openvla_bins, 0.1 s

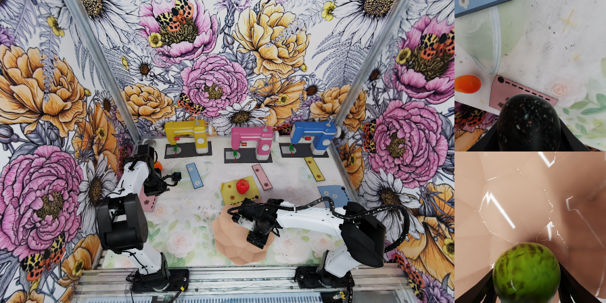R 120 339 841, -8 61 79, 43 -69 58, 69. L -308 160 914, -4 50 87, 24 85 -47, 58. Camera 912, 0 -65 -76

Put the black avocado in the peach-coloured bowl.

128 128 128 128 128 128 181 138 131 124 128 128 126 143
